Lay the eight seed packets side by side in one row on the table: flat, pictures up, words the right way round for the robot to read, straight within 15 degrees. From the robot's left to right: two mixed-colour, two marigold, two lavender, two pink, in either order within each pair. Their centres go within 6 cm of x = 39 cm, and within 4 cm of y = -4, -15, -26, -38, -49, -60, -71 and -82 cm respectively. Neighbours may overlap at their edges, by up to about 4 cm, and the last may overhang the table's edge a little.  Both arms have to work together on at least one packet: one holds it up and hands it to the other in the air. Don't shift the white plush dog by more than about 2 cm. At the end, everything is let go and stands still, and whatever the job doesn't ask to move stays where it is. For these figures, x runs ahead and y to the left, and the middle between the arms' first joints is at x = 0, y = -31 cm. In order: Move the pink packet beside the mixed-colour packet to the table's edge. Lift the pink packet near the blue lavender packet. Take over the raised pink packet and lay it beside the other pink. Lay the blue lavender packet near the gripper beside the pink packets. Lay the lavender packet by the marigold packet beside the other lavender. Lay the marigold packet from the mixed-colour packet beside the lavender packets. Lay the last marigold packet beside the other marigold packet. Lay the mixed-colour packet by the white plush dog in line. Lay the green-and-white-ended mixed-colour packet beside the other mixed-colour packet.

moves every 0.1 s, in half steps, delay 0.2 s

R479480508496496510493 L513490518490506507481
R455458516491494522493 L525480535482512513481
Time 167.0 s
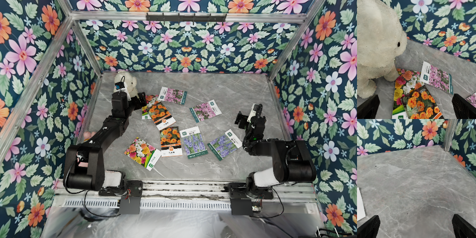C560 R593712384517537591598503480093 L445692395513542590592462505092

R413454534488490536488 L546502568471520522471
R378468545484486546492 L562536583464526529481
R360514541473486552489 L568584586454530534471
R360542538466488553493 L565608577449530537481
R360544538468490555488 L562602574450532538471
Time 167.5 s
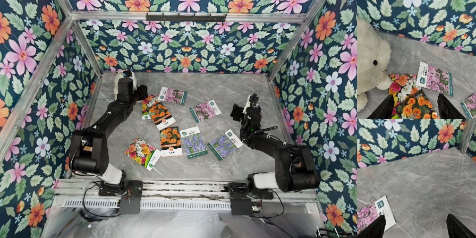C560 R576703392501542591597521489076 L454694409517557580596472500047

R361532543471490555492 L560590576453532538481
R359522545475490556489 L557594570453532538471
R356516548476490557493 L553604563450532538481
R353518546476490557500 L535606533453528535494
R350518546475488556500 L519602506456524533500
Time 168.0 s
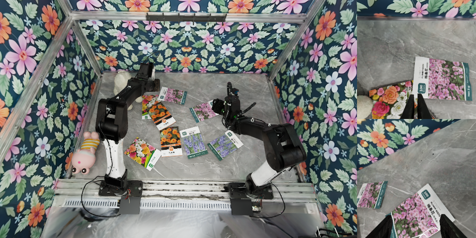C560 R548710401477554581587548492058 L468712430517580558598489486000

R350522546475488556500 L501572476467516524500
R351526547475486556500 L494538475479510516500
R381538533478488550500 L494514478488506510500
R410546523482490543500 L497504489493504507500
R447528510488494530500 L500502494496502504500
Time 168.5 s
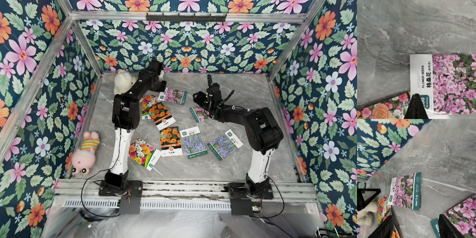C560 R520716411453554570568572490058 L471725431512590542598498478000

R466504510496498521500
R476482511503498514500 L501502499
R481476512507500510500 L503506497
R485482510507498507500 L501508499
R486486509506500505500 L501506499
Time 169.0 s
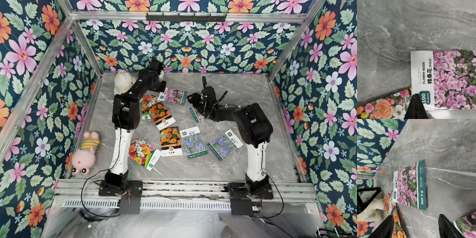C560 R516722412447554566561578485058 L470724431510591541597499477000

R487490507
R490496505
R497504500
R503508500
R503506500
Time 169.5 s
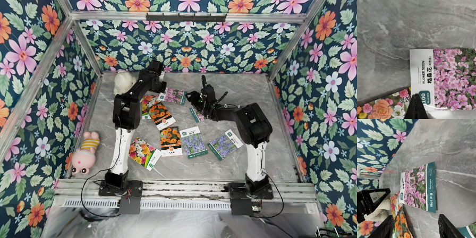C560 R513720413445550567558580488058 L471725430510591540597499477000

R503504500
R503502500
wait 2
R502510504 L502506510
R503518508499502499500 L503512517
R502526510 L503538514
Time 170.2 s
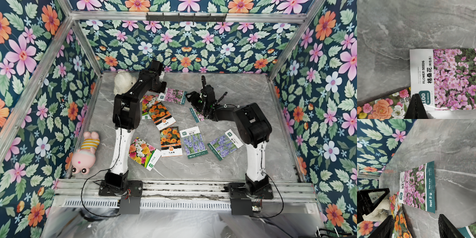C560 R513720413445550567558580487058 L471725430510591540597499477000

R502528510 L500566503
R499524510 L497570497
R499520513 L498566496
R498512514 L499554499
R496504513 L499544499
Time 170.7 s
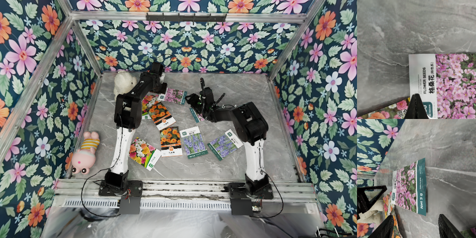C560 R513727413446553565559579486058 L471732432510591541597499477000

R496500513 L499536499
R496500513 L498532496
R492504514 L497530494
R491508516 L497530492
R485506519 L495530490
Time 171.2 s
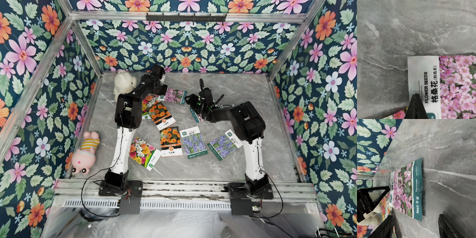C560 R512729415445552566559580486058 L471734433511590542597499477000

R479504522 L497530489
R470504529 L497530489494500503500
R463504537 L495528487493500502500
R460504539 L495528487493500502500
R462508538496504496500 L497526486493500502500
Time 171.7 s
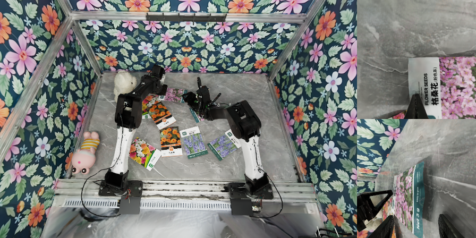C560 R507729421444549567557581489058 L471735434511589544597499477000

R478512520493504496473 L497524486493500502500
R495514506491504495473 L495522485493500502500
R497494494494500497463 L495520482490500502500
R491468497499500499476 L495516482490500502500
R489442500501498501480 L494496478490500502500
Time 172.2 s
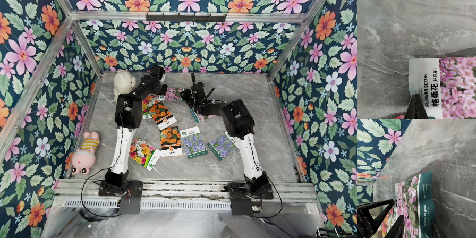C560 R504731426447552568559579485020 L471735435511589545597500477000

R489426495500496500488 L491476475487502502500
R507424487497496494493 L486448468487502502500
R529438484491500489500 L479420464489502500500
R546412489493500490500 L475396465493502499500
R555390494496500493500 L474366473
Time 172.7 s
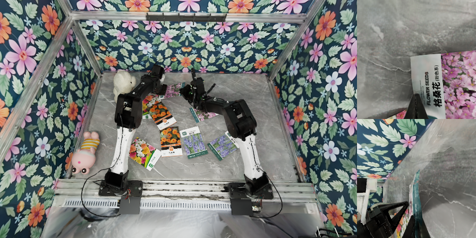C560 R501720427445549568557581488003 L470734432508591541597501477000

R547402500 L478368491507502496500
R533426503 L485380505514500494500
R516458498 L492404509514500494500
R508476494 L496422507511502494500
R507474496 L496428507511502494500
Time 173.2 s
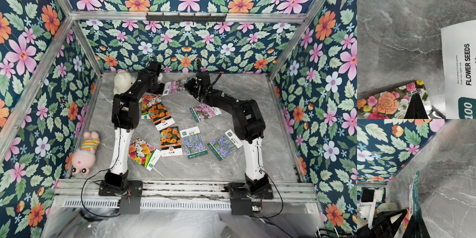C560 R508709427447551568558580485003 L467726428508593536597501477000

R506470497 L496428510513502495500
R504468498 L496430513513500495500
R501466499506498503498 L498442514511500497500
R501472501 L500468508507500498500
R501486501
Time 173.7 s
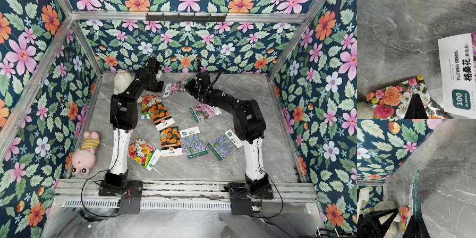C560 R508707426447553566559579485003 L467718429510591540597500476000

L500516497
R503506503 L500518497
R503506503 L500516497
R503506503 L500516497
R503506503 L500516497
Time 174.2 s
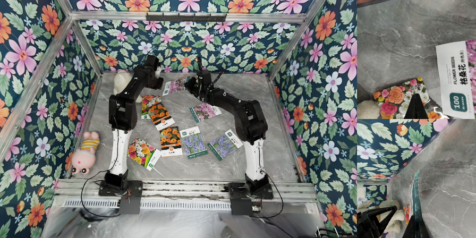C560 R508705426446551567559580487003 L467715429510590542597500476000

R501506501 L500516497
R500506500 L500516497
R500506500 L500516497
R500508500 L500514500
R500508500 L501510501
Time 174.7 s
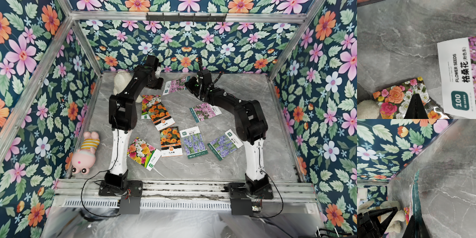C560 R508704427446550567558580487003 L467716429510591541597500476000

R499508499 L501508501
R499508499 L501508501
R500508500 L501508501
R500508500 L500504503
R500508500
R499508499
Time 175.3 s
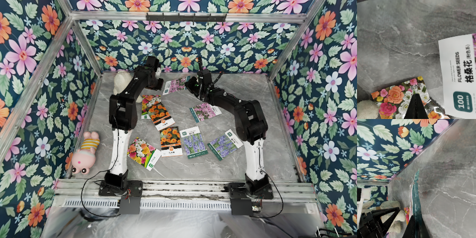C560 R508704427446550567558580487003 L467717428510591540597500476000

R500508500 L501496501
R500508500 L501494501
R500508500 L501494501
R500508500 L501496501
R500506500 L501496501
R500506500 L501496501
R499506499 L501496501
R500506500 L499496501
L499496501
L500496500
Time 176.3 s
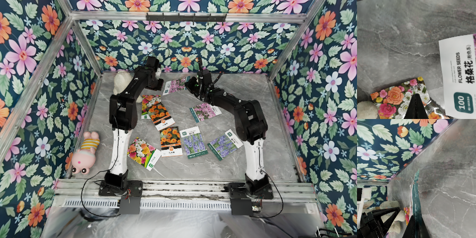C560 R508705427446551567558580487003 L467718429510591540597500476000

L501496501
hold
L500496500
R532488489499514499498 L511476494494498486514
R564478478497530497498 L519456488485496472511
R611472461496544496498 L551458469476492453520
R646442459501554499498 L572482447464490442511
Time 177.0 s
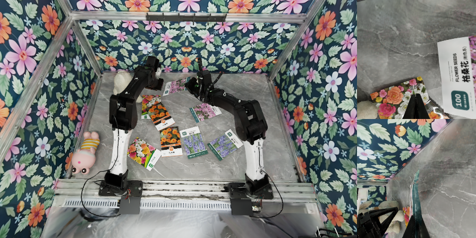C560 R510709424449554567559578482003 L468714429514591540597496476011

R666426461507560498498 L588522421451490435518
R671430464508562497498 L599528415448490432512
R667448459506562497498 L606528413448488429517
R664462454504560496498 L614510423455488425512
R667468451501560496498 L622486431462488423518
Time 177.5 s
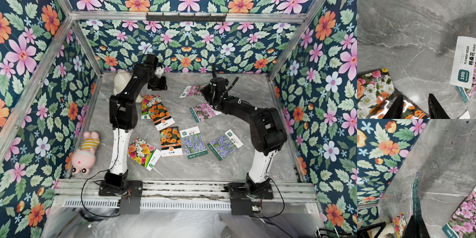C560 R539704415475558577553575461003 L481717420543588521590459489037

R668470447500562494498 L623464440469488422512
R671472444500562494498 L620462448472486422506
R668476438498560493498 L616468450473486420500
R669482434497560492498 L588474468480490434500
R668484433496560493498 L562472487486494448500
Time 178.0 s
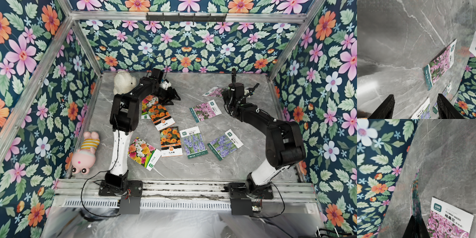C560 R570701405506559580537574443003 L501724405574567507566426512055

R666486431494560492498 L540464504494496459500
R666488428494558492498 L528478502495498465500
R663492426493558490498 L518492492492500476500
R660496423491556492498 L512496490492500485500
R657504423493552493498 L508496491495502490500
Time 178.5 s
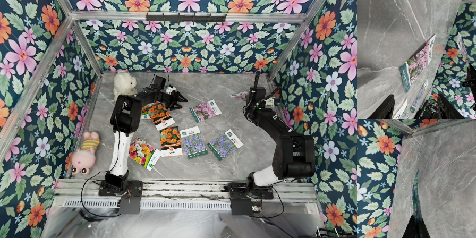C560 R603700395536561571515571431003 L509723404587549507547414520055

R655510423493546493498 L505502489494502492500
R620524437496532493498 L501504487494502495500
R585534453498518493498 L502506486493502496500
R539538476500504494498 L501506487494502497500
R514536494 L501502493
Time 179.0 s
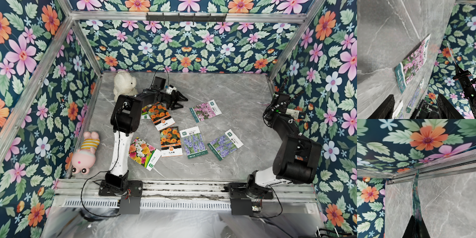C560 R632704382556563554495568427003 L509723404588546507544413521055

R503530494501498496514
R501526487504498496510
R502546472504500496519
R503564462501500496510
R504580460501500496518
